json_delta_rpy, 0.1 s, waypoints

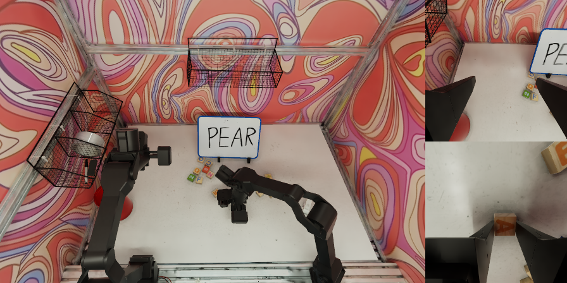R 261 -23 26, 1 1 -100, 100 -1 1, 26. L 358 308 288, 75 -1 -66, 0 -100 1, 86. Camera -87 81 912, 62 0 -79, 0 -100 0

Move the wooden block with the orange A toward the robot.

{"right": {"position": {"x": 0.1, "y": 0.3, "z": -4.6}, "rotation": {"roll": 0.0, "pitch": -0.1, "yaw": 0.1}, "grip": 0.22}}
